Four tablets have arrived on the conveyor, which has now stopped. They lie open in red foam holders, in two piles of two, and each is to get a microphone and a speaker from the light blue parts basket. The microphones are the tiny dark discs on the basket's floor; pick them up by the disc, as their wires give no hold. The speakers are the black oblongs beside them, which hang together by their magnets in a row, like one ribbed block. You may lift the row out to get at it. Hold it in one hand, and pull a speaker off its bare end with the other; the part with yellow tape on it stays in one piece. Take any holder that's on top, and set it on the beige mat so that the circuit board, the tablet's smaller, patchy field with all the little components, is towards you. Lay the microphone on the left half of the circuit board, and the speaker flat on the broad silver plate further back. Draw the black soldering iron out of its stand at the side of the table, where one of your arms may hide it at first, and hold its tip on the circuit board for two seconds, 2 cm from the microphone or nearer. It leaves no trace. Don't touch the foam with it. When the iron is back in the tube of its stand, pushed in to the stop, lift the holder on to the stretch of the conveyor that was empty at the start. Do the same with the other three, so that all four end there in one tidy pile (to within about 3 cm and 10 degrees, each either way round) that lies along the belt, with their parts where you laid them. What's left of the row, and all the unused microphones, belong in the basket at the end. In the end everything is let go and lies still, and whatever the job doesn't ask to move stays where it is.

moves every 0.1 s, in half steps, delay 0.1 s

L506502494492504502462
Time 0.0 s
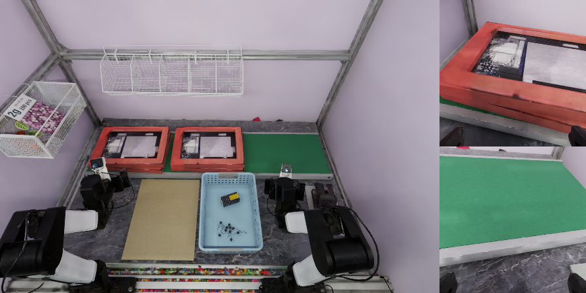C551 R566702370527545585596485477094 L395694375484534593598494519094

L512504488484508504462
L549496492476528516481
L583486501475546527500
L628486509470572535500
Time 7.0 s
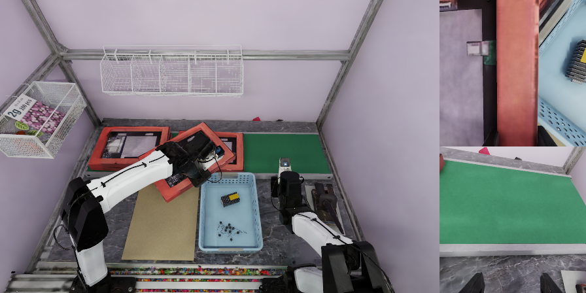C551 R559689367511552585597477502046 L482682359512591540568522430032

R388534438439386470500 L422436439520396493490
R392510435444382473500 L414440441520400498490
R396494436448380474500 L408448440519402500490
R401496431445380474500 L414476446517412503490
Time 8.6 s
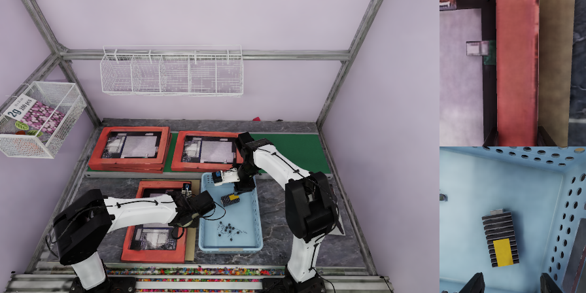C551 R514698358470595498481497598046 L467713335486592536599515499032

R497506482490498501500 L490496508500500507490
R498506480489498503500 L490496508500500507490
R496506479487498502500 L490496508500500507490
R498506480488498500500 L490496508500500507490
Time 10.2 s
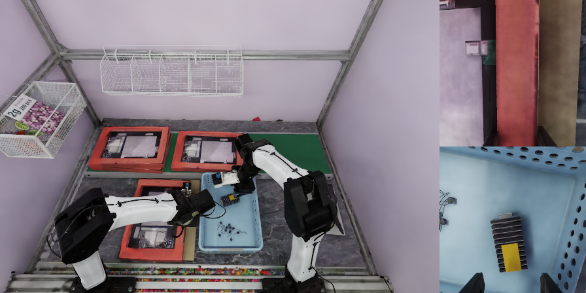C551 R514700355469595492480501598046 L465713336483592536598518498032

L504498500
L504498500
L504498500
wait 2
R494516510506498501506
R488536516511498504506
R490564513510498503500
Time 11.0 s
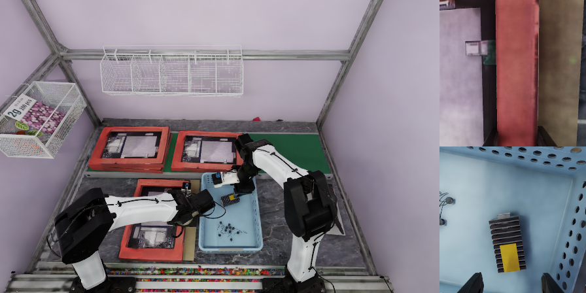C551 R513700356468595494480500598050 L465713336483592536598519498032

R491582507506498501500
R496576500500498500500
R500568493495498497500
R499540495
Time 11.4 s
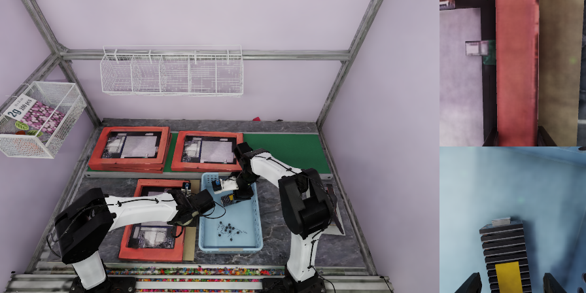C551 R513712355469595493479500598052 L465713336483592536598519498032

R498522496
R498512499
R499512497
R500510496
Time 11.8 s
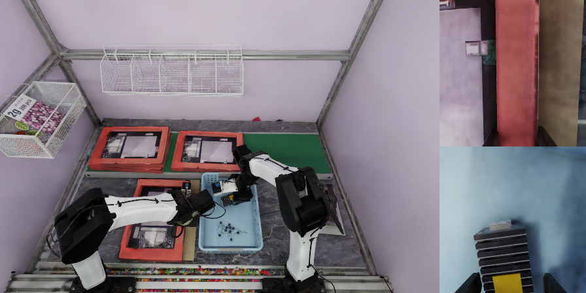C551 R513714355469595493479500598052 L465713336483592536598518498032

R500512496
R500510496
R502508497
R501504498
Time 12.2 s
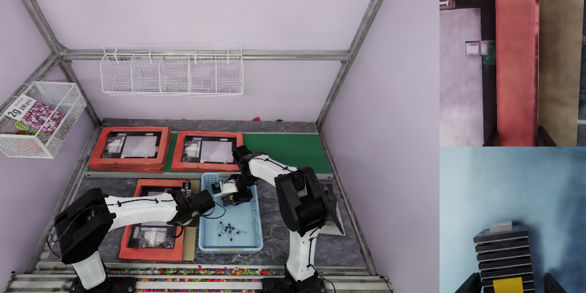C551 R513715355469595492479501598052 L465713336483592536598518498032

hold
hold
hold
R500500500500500500473 L499500497497500501514
R500500500500500500473 L496500491495500501514
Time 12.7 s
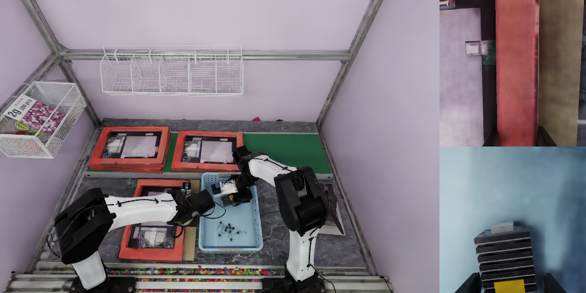C551 R513715355469595492479501598039 L465713336483592536598518499032

R500500500500500500486 L492494486492500502513
R500500500500500500490 L490492473484500504500
R500500500500500500490 L496466472482500499500
R502500501500500500490 L507438476485502493500
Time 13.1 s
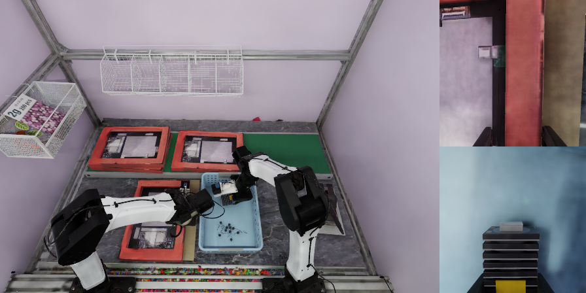C551 R513715355469595492479501598036 L463710336481591538598520500045

R502484492497496501490 L540412484494502466500
R504470481496492500490 L569400490499502443500
R498420468504476509490 L592406487506504413500
R489372461513460517490 L612412488511506388500
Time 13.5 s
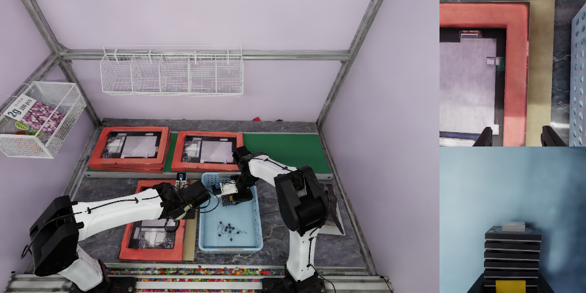C551 R513715353470595490476503597036 L467695337496590544600503502045

R479334457524448526490 L610418484517508375500
R471316455529440534490 L609414481520512370500
R473338456524444531490 L607408485522512366500
R476362455517448526490 L605400488525514366500
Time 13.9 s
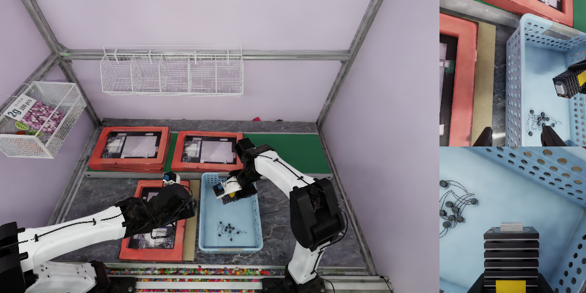C551 R511691348462592494452486586036 L477682334546568557583444500045

R481400470512464519490 L594388484529514366500
R484424481510478515490 L582372479533516366500
R491446488507488511490 L582394479529516385500
R493456491505494510490 L587418482525520403500
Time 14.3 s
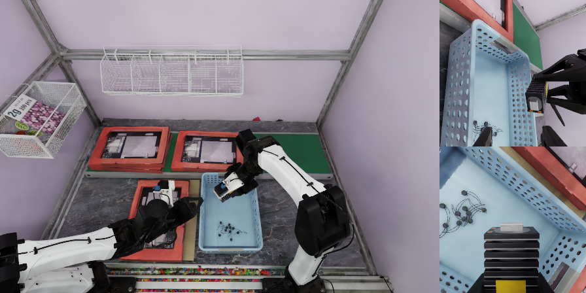C551 R509683346458590491441480578036 L483677334568534565549413494045

R493460491505496510490 L579468496515516444500
R494462494505498510490 L562498509506510474500
R493462496507500509490 L541478506508510484500
R495462497507500509490 L535470500508512486500
